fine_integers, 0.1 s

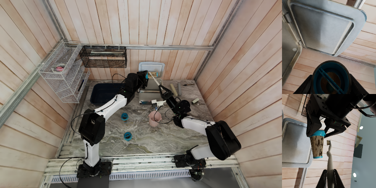R 384 -134 316, 80 49 34, -48 21 85, 9. L 500 -56 314, 78 -62 -9, 24 16 96, 57. Camera -92 52 865, 61 -8 -79, -9 -100 3
38405,-13367,31569,3850,13105,14400,910,49992,-5592,31437,13996,9339,4654,5663

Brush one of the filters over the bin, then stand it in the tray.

38406,-13367,31578,3857,13103,14410,0,50044,-5695,31238,14035,9244,4685,1565
